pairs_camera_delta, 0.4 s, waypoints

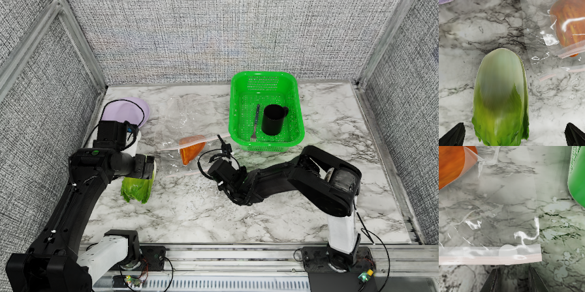R 29 89 967, -15 -21 97, 97 -21 11, 26. L -255 61 830, 5 12 99, 99 10 -6, 91. Camera 863, -3 -56 -83

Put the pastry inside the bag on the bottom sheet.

R: position x=-3 y=-6 z=-1 rotation rx=+4.6 ry=-0.5 rz=+0.2 grip=+1 | L: position x=-16 y=+7 z=-10 rotation rx=-6.4 ry=+2.6 rz=+2.7 grip=+1
